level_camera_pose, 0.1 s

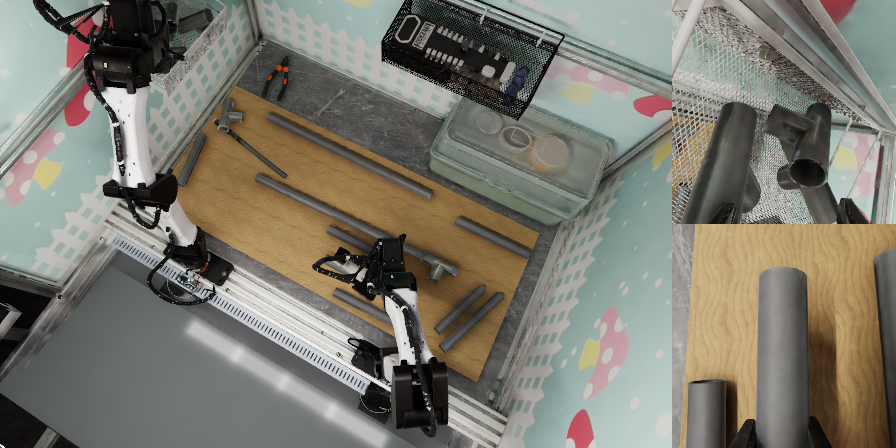R 48 1138 249, -50 82 27, 48 1 87, 27. L -393 774 692, -20 61 76, 11 -76 64, 48. Camera 1206, 0 95 32, 100 0 0
R512785312450582527548501587027 L402694423480561576511424564048

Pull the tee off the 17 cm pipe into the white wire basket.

R512786312450582527548501587000 L403693419481561577516424563048
